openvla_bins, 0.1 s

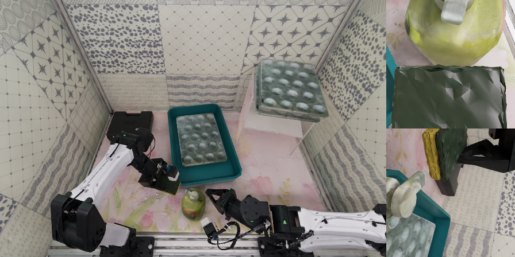R 58 222 658, -73 -26 63, -26 -74 -62, 2. L -108 208 731, 53 67 52, -33 72 -61, 51. Camera 884, 0 -64 -77

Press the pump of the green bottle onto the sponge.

128 128 128 128 128 128 3 128 128 128 128 128 128 127
